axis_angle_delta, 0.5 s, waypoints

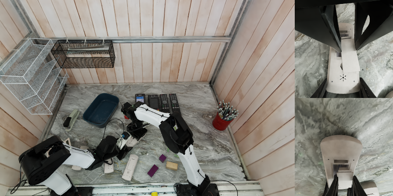R 278 -5 37, -14 9 -99, -68 -74 3, 24. L 243 45 15, 53 -59 -61, -74 -67 0, 48. Camera -138 -68 891, 64 -1 -77, -2 -100 -1

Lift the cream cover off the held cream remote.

right position: -1.8 -4.2 3.7; rotation: 0.56 0.02 -0.83 3.1; gripper: 2.0
left position: 0.0 0.1 -0.2; rotation: 0.91 0.37 0.15 0.7; gripper: 3.6
